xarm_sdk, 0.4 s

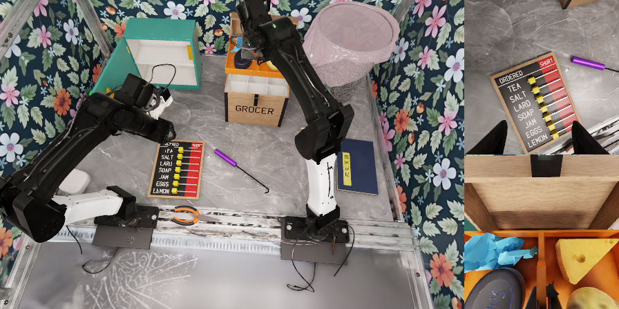R 467 -88 295, 69 -3 -72, -5 -100 0, 7. L 214 184 191, 33 -27 -90, -38 -92 14, 62. Camera -197 -49 878, 46 3 -89, 7 -100 0
right.set_servo_cartesian([466.8, -87.6, 295.1, -179.9, -43.7, -2.6])
right.set_gripper_position(63)
left.set_servo_cartesian([214.5, 184.3, 191.5, 171.4, -23.8, -18.9])
left.set_gripper_position(559)

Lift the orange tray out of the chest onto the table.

right.set_servo_cartesian([460.3, -92.0, 292.6, -180.6, -42.1, -2.8])
right.set_gripper_position(0)
left.set_gripper_position(558)
